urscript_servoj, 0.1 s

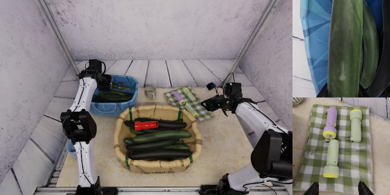R joints -9 93 71 -29 -23 -26, 436 -312 174, 65 27 -71, 40 -92 2, 48. L joints 1 131 134 -57 14 101, 570 275 206, 57 -24 -78, -77 17 -62, 31. Camera -70 61 803, 66 -1 -75, -3 -100 -1
servoj([-0.1530, 1.6195, 1.2377, -0.5124, -0.4021, -0.4477]) # right
rq_move(116) # right
servoj([0.0195, 2.2802, 2.3315, -1.0035, 0.2492, 1.7618]) # left
rq_move(166) # left

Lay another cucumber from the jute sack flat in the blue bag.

servoj([0.0576, 2.4932, 2.4826, -0.8533, 0.3490, 1.8201]) # left
rq_move(196) # left
